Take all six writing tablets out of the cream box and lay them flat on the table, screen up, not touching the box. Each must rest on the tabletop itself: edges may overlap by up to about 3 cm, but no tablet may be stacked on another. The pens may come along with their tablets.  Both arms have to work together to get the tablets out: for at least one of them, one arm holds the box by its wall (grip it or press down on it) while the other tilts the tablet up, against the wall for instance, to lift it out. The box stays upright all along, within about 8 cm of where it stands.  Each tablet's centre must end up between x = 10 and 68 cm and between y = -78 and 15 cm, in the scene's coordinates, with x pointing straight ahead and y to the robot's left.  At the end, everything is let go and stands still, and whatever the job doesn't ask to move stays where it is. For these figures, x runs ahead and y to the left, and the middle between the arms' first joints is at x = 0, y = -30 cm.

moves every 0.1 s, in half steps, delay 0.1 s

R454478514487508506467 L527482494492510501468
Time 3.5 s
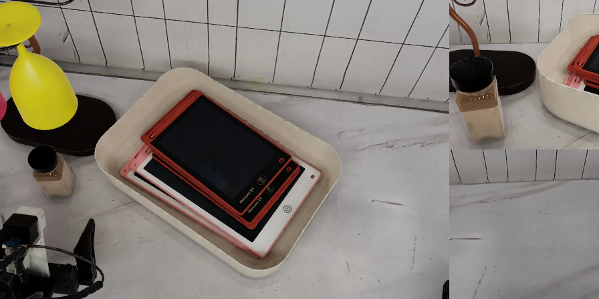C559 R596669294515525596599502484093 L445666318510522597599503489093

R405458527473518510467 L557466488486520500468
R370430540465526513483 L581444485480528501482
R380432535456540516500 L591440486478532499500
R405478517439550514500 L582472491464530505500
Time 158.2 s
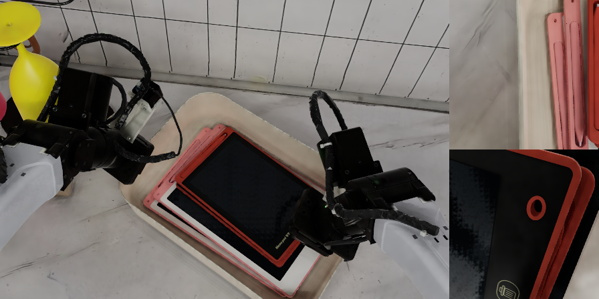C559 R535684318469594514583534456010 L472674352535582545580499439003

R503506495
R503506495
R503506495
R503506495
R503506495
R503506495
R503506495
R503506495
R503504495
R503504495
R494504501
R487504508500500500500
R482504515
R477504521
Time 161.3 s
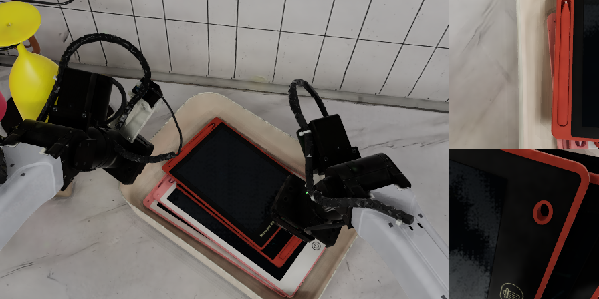C559 R529684324469594515583535456010 L472674352535582545579499439003

R500504498
R500504498
R500504498
R500504498
R500504498
R500504498
R500504498
R500504498
R492504501
R483502506
R477500511498500500511
R473498512498500500511
R473496510498498500517
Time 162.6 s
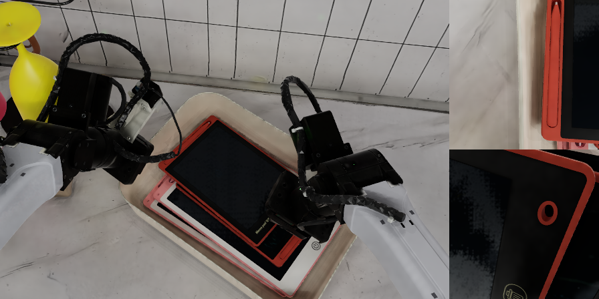C559 R527684326469594515583535457017 L472674352535582545579499439003

R471496510498496500512
R473498508498496500519
R476500503498498502513
R477502497498498502506
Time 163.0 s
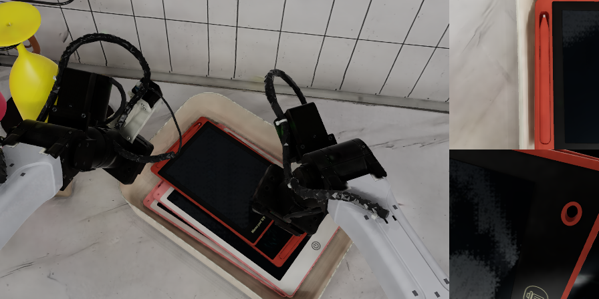C559 R522683328470594515584534458040 L472674352535582545579499439003

R477506495498496502500
R473504496
R469504498
R474502504499496506500
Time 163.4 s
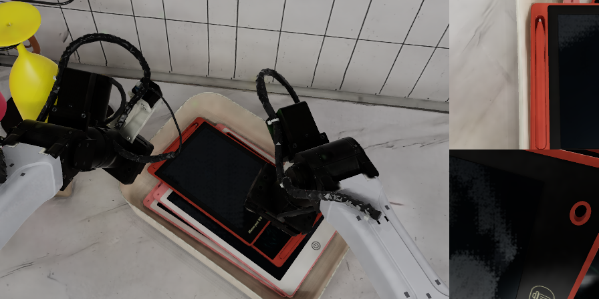C559 R521683328471595514585533458043 L472674352535582545579499439003

R473500510501496510500
R475498509504496512500
R475498509504496512500
R475498509504496512500
